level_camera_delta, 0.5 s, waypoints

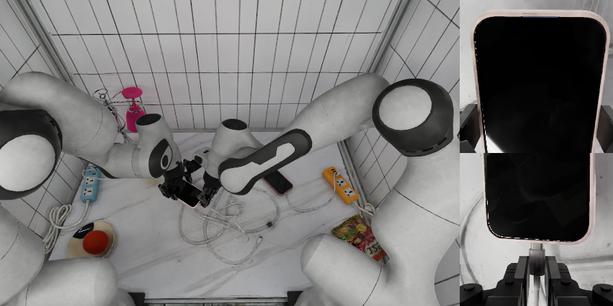R -90 805 439, -30 93 -22, 54 35 77, 11. L -180 811 493, 14 99 -8, 56 -1 83, 72. Camera 892, -1 78 63, 100 1 0

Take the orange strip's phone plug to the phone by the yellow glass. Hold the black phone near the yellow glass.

R471486525506500509490 L507503494498501500460
